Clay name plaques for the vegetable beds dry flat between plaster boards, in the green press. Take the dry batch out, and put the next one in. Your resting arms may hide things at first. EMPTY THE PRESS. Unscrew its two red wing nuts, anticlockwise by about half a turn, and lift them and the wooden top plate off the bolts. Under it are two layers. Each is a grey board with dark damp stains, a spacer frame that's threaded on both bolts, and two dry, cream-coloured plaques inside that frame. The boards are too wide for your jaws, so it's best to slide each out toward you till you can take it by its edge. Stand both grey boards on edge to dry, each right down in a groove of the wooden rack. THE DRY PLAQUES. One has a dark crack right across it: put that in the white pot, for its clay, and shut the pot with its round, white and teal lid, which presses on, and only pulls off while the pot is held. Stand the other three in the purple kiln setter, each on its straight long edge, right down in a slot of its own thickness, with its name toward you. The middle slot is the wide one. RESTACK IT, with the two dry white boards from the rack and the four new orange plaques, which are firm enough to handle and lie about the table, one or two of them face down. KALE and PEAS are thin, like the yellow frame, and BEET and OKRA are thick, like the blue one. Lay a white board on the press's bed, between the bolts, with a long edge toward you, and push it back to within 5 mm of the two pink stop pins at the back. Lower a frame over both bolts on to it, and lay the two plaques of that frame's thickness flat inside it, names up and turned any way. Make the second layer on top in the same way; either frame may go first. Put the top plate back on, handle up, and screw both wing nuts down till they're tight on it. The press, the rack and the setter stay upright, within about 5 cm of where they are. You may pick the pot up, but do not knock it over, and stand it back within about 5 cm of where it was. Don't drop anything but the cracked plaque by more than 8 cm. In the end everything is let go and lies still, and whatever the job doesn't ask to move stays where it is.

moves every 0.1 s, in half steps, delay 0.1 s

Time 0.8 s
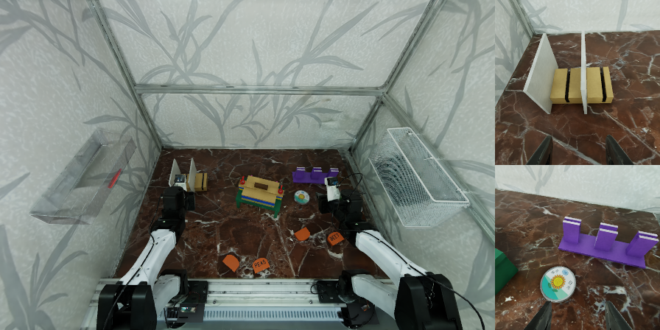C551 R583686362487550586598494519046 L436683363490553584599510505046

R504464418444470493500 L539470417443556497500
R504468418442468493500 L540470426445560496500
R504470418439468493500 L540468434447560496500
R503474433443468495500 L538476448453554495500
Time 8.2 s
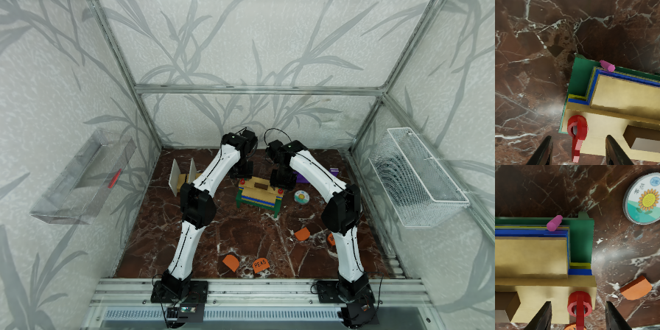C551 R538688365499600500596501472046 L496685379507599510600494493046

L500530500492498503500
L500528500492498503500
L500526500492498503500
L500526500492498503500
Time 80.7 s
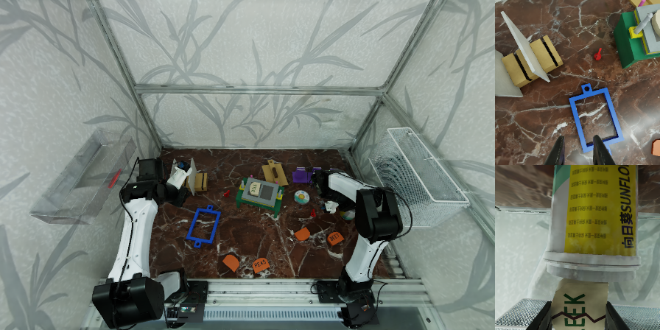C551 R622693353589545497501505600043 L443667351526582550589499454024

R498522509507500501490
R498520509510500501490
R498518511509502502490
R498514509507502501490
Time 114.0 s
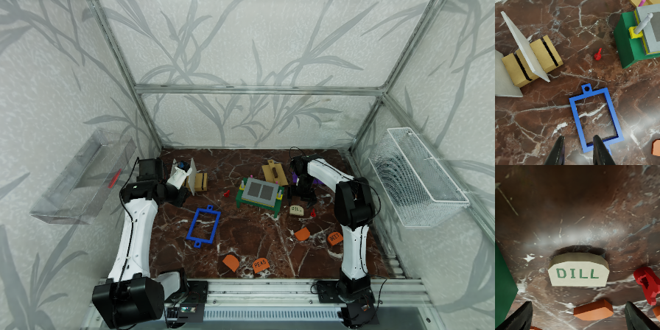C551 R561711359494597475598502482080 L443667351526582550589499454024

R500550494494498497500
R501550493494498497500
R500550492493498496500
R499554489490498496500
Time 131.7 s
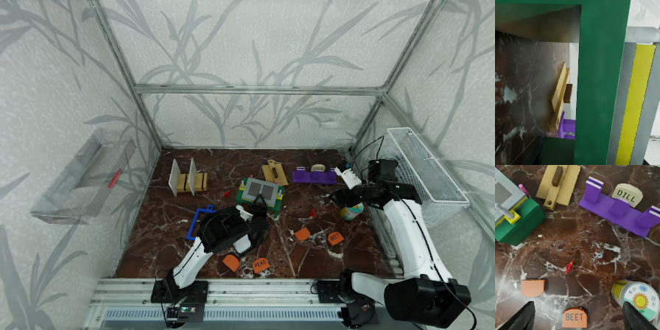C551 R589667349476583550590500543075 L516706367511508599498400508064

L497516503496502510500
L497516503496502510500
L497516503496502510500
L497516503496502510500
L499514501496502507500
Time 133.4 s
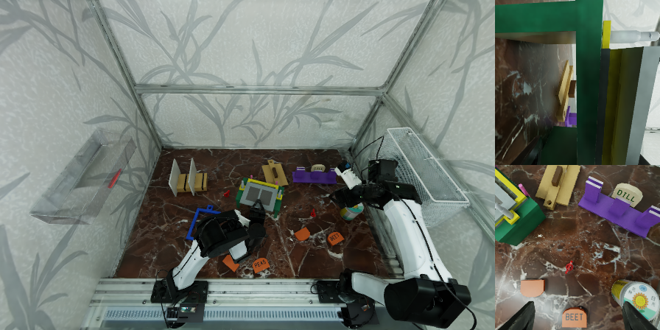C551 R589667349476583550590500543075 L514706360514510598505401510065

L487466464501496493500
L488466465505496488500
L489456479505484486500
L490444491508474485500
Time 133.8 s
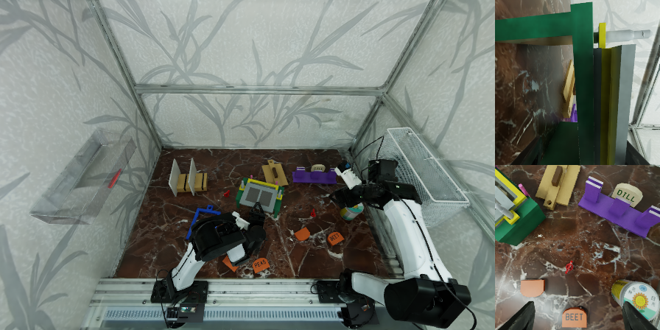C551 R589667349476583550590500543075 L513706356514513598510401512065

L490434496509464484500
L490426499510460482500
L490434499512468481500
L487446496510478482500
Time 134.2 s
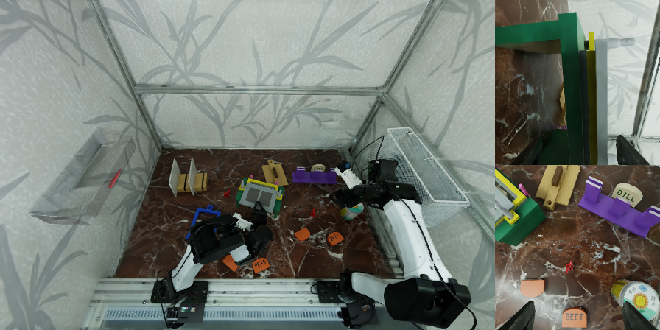C551 R589667349476583550590500543075 L513703356502512599509401512065

L487456494509486484500
L493458493508490483500
L495458493508492483500
L497456495509492481500
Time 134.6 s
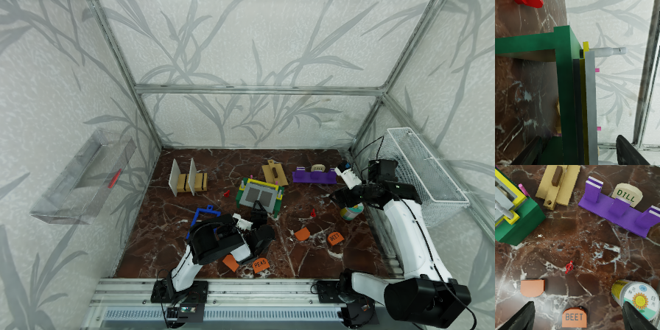C551 R589667349476583550590500543075 L511702356496511599509401512065

L500460497508494483500
L500472497505496486500
L501484499504498490500
L503492500503500494500
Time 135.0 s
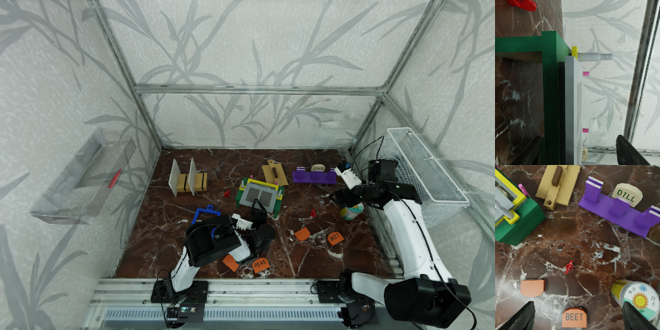C551 R589667349476583550590500543075 L511697356494509599503400509065

L504498501
hold
hold
L501504501
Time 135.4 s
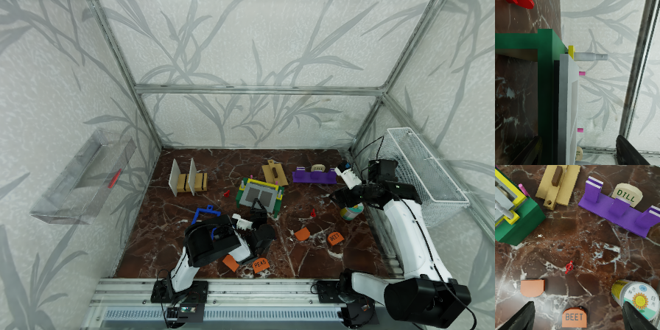C551 R589667349476583550590500543075 L511696356494508600500400508065

L500506500
L500506500
L500506500
L500506500
L500506500
L500506500
L500506500
L500506500
L500506500
L500504500
L500504500
L499504499
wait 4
L499502499500500500460
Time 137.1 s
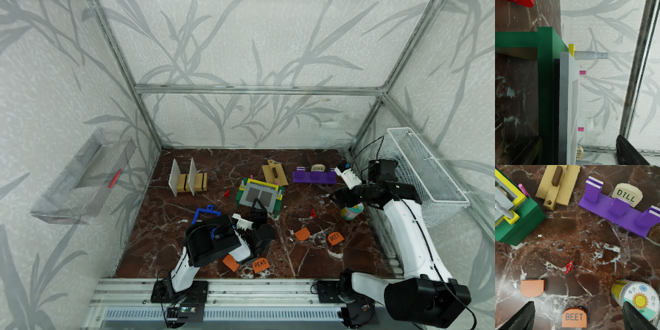C551 R589667349476583550590500543075 L511696356494508600500400508065

L500502500500500500460
L500502500500500500460
L500500500500500500474
L500498500500500500484
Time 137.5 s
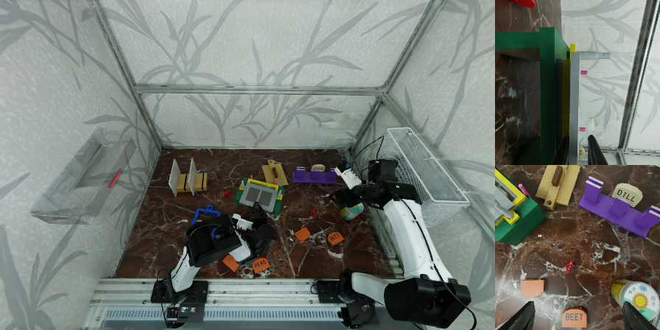C551 R589667349476583550590500543075 L511697356494508600501400508011

L500498500500500500495
L500498500500500500495
L500498500500500500495
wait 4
L497502500499500501495
L496506499497500503495
L490500491497498503495
L485494484496496504495
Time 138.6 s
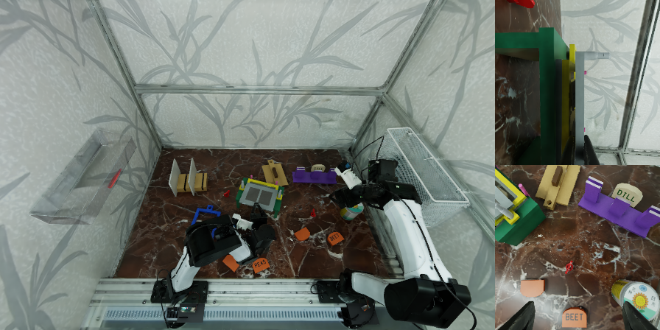C551 R589667349476583550590500543075 L511697356494508600501400508006

L478496464496498510495
L473500446495498514495
L464502441489500528495
L457506446484502542495
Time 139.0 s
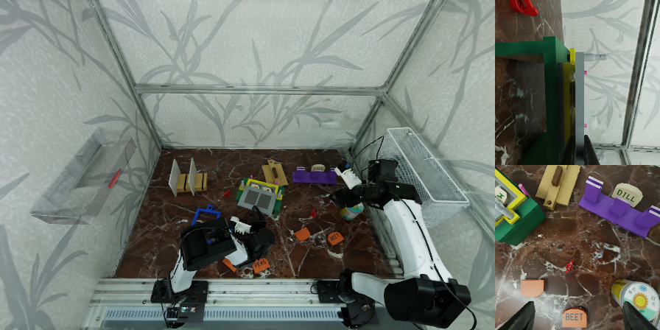C551 R589667349476583550590500543075 L509696350496510599505401510006

L441486458479504554495
L427472467475506558495
L415458475471508565495
L414452479468510565495
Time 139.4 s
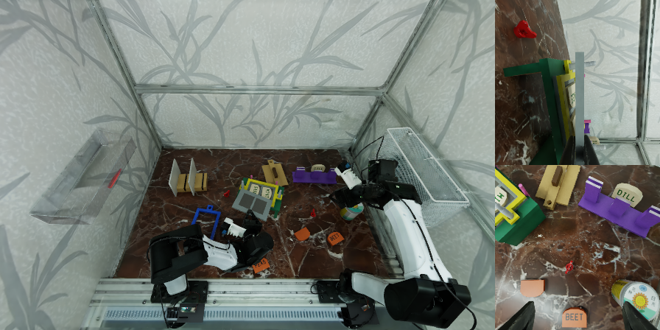C551 R589667349476583550590500543075 L502690344497517598523404517006

L413444484467514567495
L410436489463516571495
L416418495461524573495
L420406496459530573495
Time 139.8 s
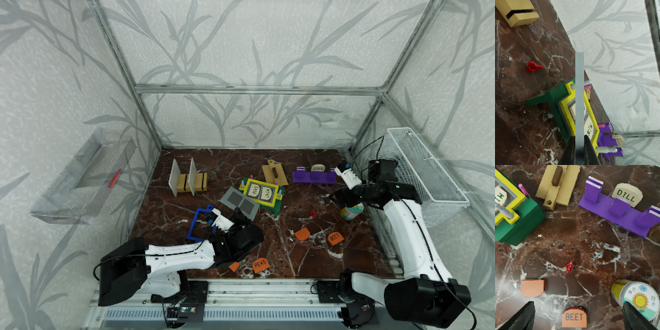C551 R589667349476583550590500543075 L490679342498531595549418528006

L417404509459538570495
L416408522458542567495
L416430540458546565495
L426448552458552562495
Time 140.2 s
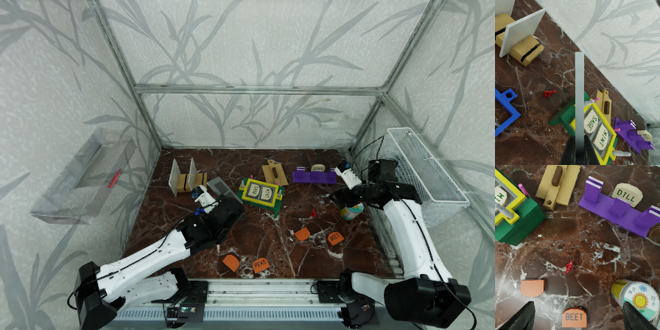C551 R589667349476583550590500543075 L476662346497548588572441535006

L433480574456554555495
L440502594454556548495
L449530608453556538495
L457542614454556531495
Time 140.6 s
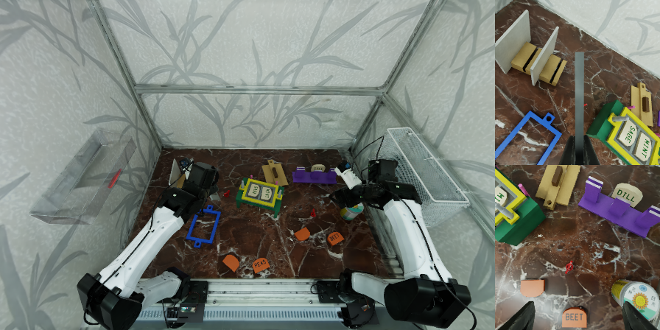C551 R589667349476583550590500543075 L459660360494569572589471535006

L465550617455556524495
L467552618456552519495
L469550615463546515495
L469548609467540513495
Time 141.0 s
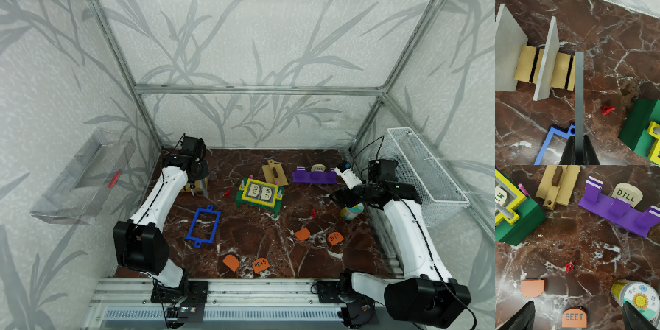C551 R589667349476583550590500543075 L450672379497587549597491521006

L474540592475532510495
L478532582481526507495
L483520560489518506495
L487510550495512503495
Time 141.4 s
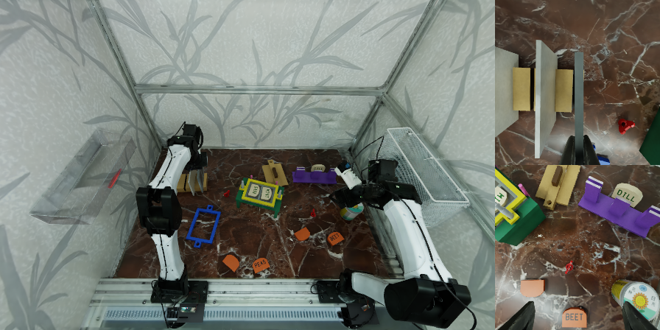C551 R589667349476583550590500543075 L446682395499594535600498508006

L492500527499508501495
L495492517
L495488509
L495486512
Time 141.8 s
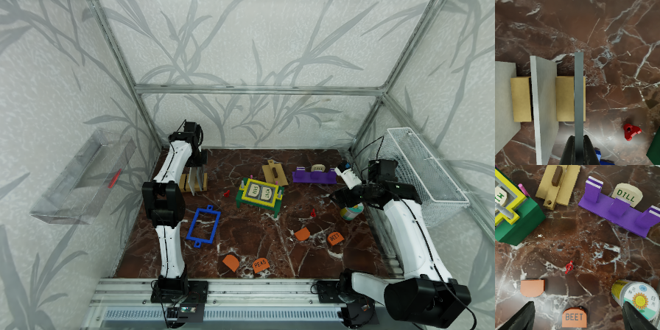C551 R589667349476583550590500543075 L445685399499595531600499504006

L495486514507500501495
L495484514507500501495
L495488514507500501495
L496492510
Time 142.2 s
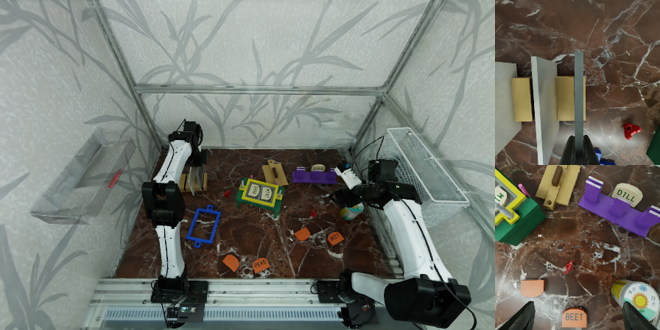C551 R589667349476583550590500543075 L445683399500595532600499503006

L498498509
L500500506
hold
hold
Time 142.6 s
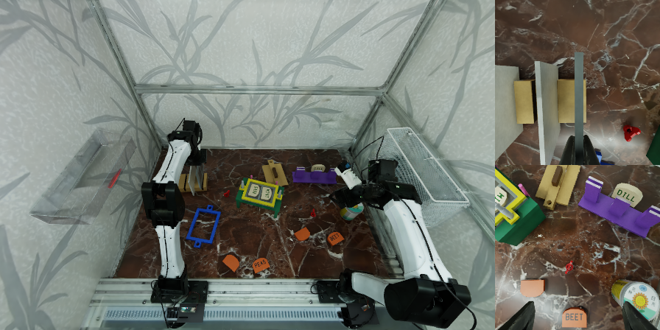C551 R589667349476583550590500543075 L445683400499594533600499503006

hold
hold
hold
hold
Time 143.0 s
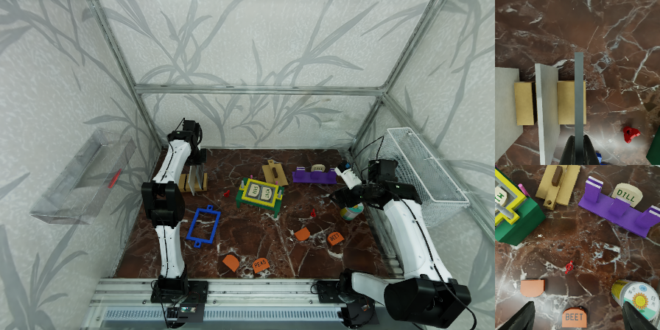C551 R589667349476583550590500543075 L445682401500594534600499503006

hold
L499512499
L496518499497498500495
L493524499
L494522497
L494524497
L494526497
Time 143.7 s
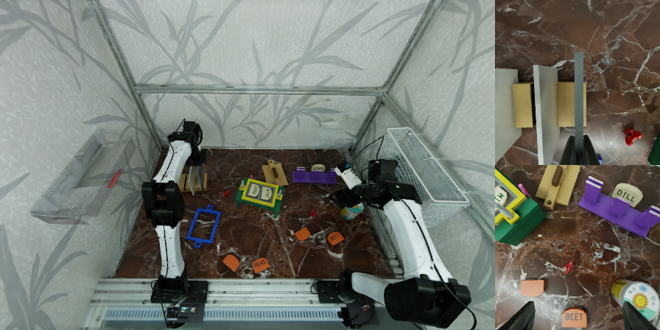C551 R589667349476583550590500543075 L445684401500594534600499503006

L496528496
L496528496
L494518497
L496508499
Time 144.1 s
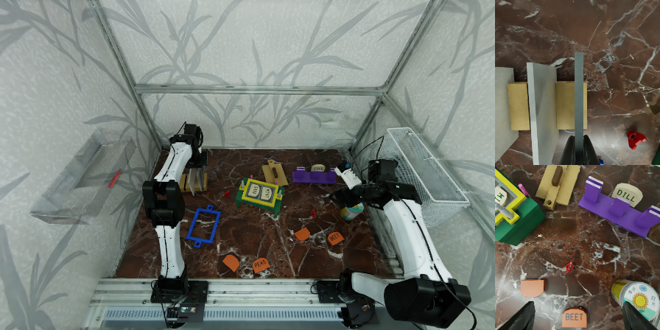C551 R589667349476583550590500543075 L445688401499594533600499503006

L496502499
L496502496
L494504495
L495504493
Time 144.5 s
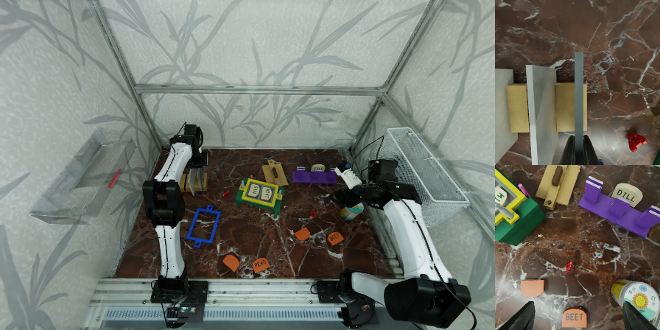C551 R589667349476583550590500543075 L445688401499594534600499503006

L497502495
L498498496
L499496499
L499496499
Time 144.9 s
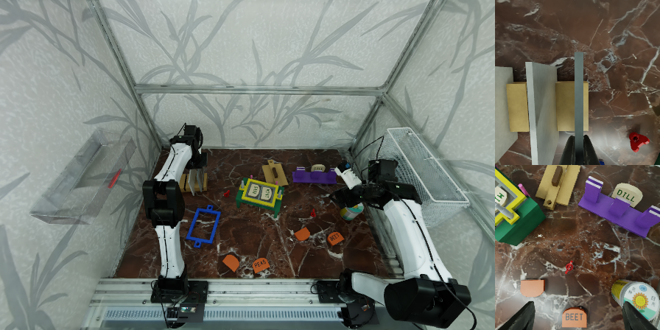C551 R589667349476583550590500543075 L444689401499594533600499504006

L499496499
L499496499
L499496499
L500496497
L501496499
L501496499
L500494500
L500494500
L500494500
L500494500
L500494500
L500494500
L500494500
L500494500
L500494500
L500494500
L500508500
L500520500
L499530501
L499534504
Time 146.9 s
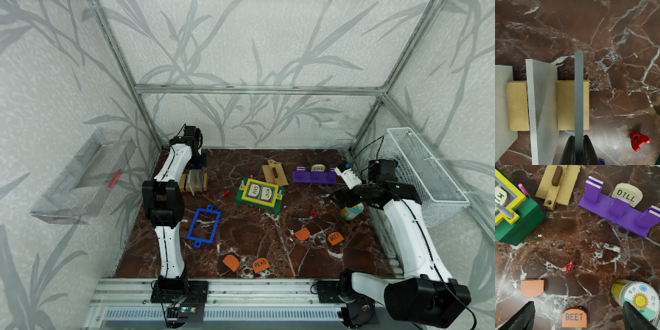C551 R589667349476583550590500543075 L444690400499595532600499504006

L500530508
L500528508
L500526508
L499528507
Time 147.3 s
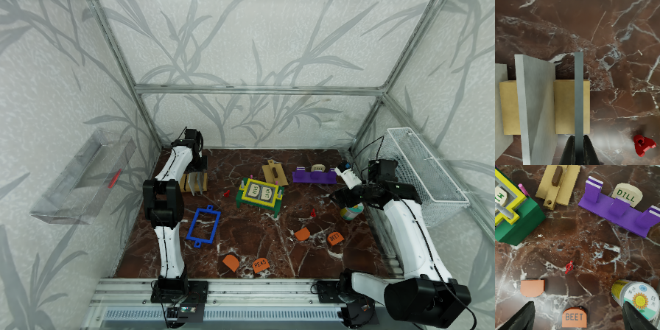C551 R589667349476583550590500543075 L444694400499595532600499504006

L499524507
L499520507
L499512507
L499512504
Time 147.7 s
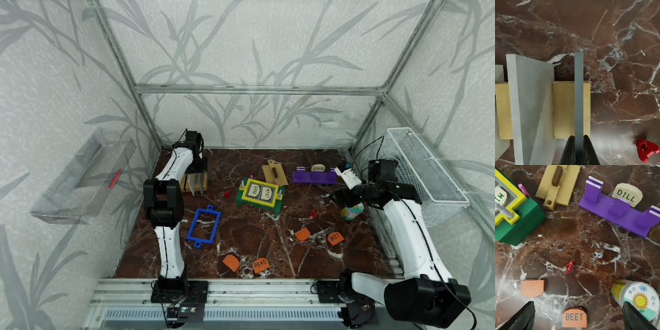C551 R589667349476583550590500543075 L444696400499595533600499504006

L499512504
L499512501
L499512501
L499510501
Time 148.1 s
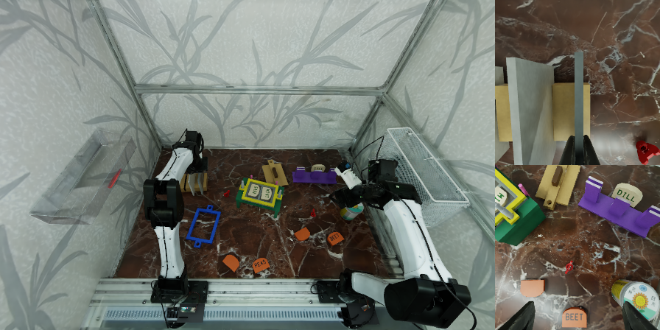C551 R589667349476583550590500543075 L444696401500594534600499504006

L499510499
L499510499
L499510499
L500510497
L500510497
L500508497
L500508497
L500508497
L500508497
L500508497
L500508497
L500508497
L500508497
L500508497
L500508497
L500508497
L500508497
L500508497
R493492505492516503476 L500506492494498500517
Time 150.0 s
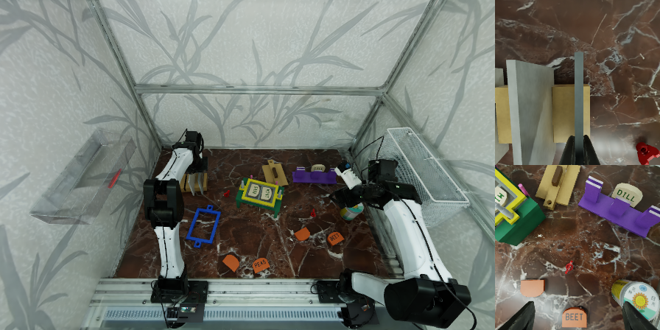C551 R589667349476583550590500543075 L444696401500594534600499504006

R485486508485532505476 L498504487492498500517
R452470521479540505487 L499492477489498501514
R425458532476544506500 L500468473493500499500
R396458550473546506500 L506432481503504497500
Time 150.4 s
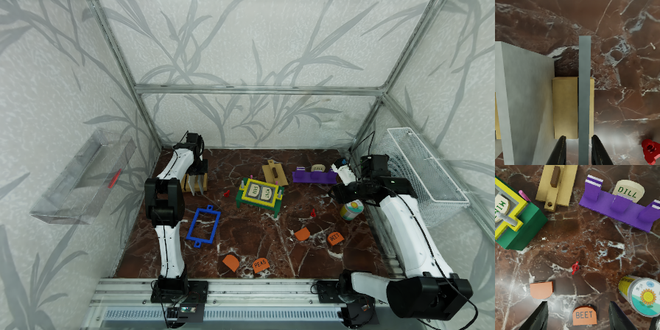C551 R583664351479586547593504535052 L444700398498596528600501504022

R384464557470552503500 L512404492511508497500
R372484562472556502500 L514386488522518493500
R369500562474560499500 L517374478528528490500
R370528555479562497500 L516374431530540487500
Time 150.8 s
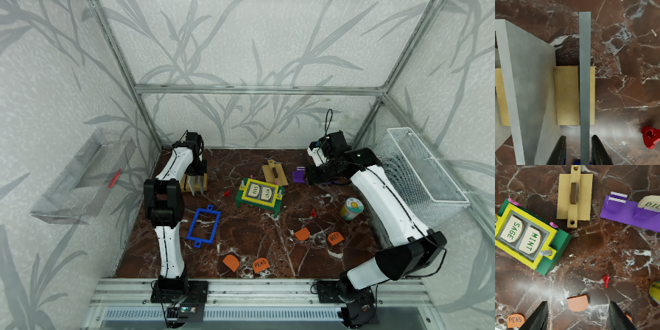C551 R559658361482591539597510520052 L444696394499597525600501501022

R371544554484562497500 L513382399532550486500
R376572542488560492500 L511394368532554486500
R379586539492556491500 L513394366537556485500
R395600524495550488500 L516400380540554488500
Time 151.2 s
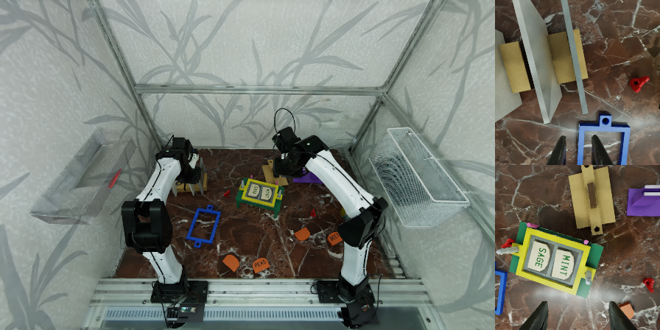C551 R534665370491594533599510497052 L442684375509595531598496483022

R407606516496546486500 L517406391542550489500
R428598508498538485500 L517418416539542492500
R440584510502532486500 L516430431534536492500
R460564512504522487500 L516442452528528493500
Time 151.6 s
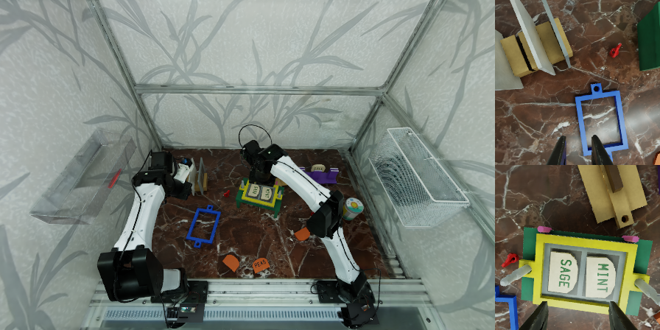C551 R516682372501595530598505480052 L441674357518589542594498465022

R475548510504516490500 L517450467524522494500
R493528507504512490500 L517460481518516495500
R504514504502508491500 L518464492515514495500
R507508504502506491500 L517466496514510494500
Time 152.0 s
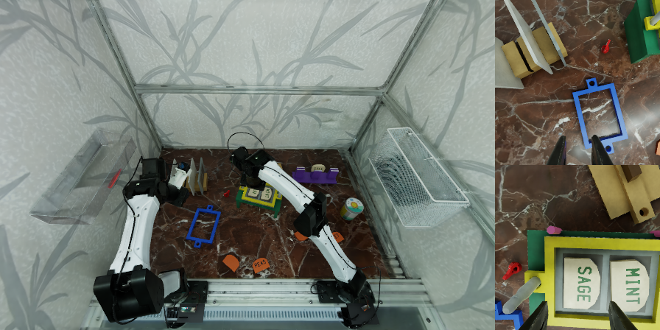C551 R510689373505595530596504473052 L441671352522586546591499458022

R507508501502504491500 L515468498514508494500
R507512501501502490500 L514468499514508494500
R508516500501502490500 L514468499512508495500
R506514500500502492500 L511470499512506495500
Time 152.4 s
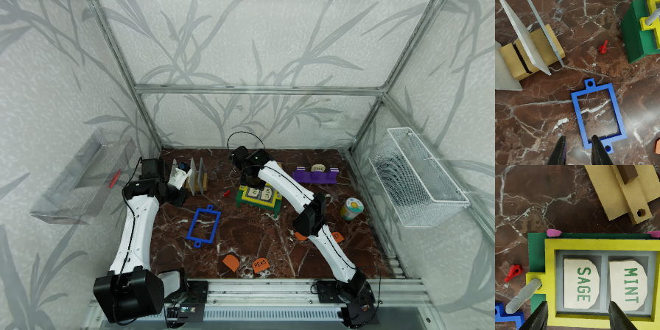C551 R510689374506595531596503472052 L442671351524585547590499456022

R504508498 L510476501510504498500
R503504500 L506484503507502498500
L502490504
L500492506
